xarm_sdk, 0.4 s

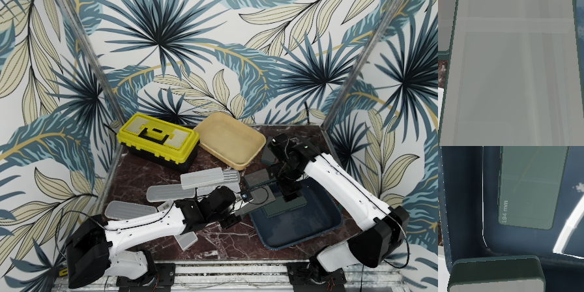R 242 -172 194, 8 4 -100, -93 -37 -9, 92. L 191 -17 139, 40 -58 -71, -90 -41 -17, 66. Camera -112 54 883, 63 -1 -78, -1 -100 1
right.set_servo_cartesian([242.2, -172.3, 194.2, -175.0, 0.7, -68.4])
right.set_gripper_position(817)
left.set_servo_cartesian([191.1, -17.2, 139.3, -166.7, -43.2, -74.5])
left.set_gripper_position(594)

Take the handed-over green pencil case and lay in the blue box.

right.set_servo_cartesian([237.0, -145.4, 200.5, -172.3, 0.0, -66.8])
right.set_gripper_position(824)
left.set_servo_cartesian([191.2, -17.3, 139.5, -166.7, -43.2, -74.5])
left.set_gripper_position(362)
